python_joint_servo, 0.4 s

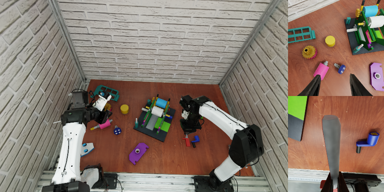R joints 26 97 77 -78 -6 21, 238 -173 125, -18 3 -98, 6 -100 -4, 10. L joints 10 64 65 -56 27 33, 286 274 249, 58 -37 -73, -53 -85 0, 49. Camera -111 93 905, 61 -2 -79, 2 -100 4
right.servo_j([0.447, 1.692, 1.348, -1.359, -0.098, 0.369])
right.gripper.move(0.010)
left.servo_j([0.171, 1.110, 1.126, -0.970, 0.476, 0.573])
left.gripper.move(0.049)

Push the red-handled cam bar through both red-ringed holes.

right.servo_j([0.377, 1.842, 1.503, -1.410, 0.021, -0.094])
right.gripper.move(0.000)
left.gripper.move(0.050)
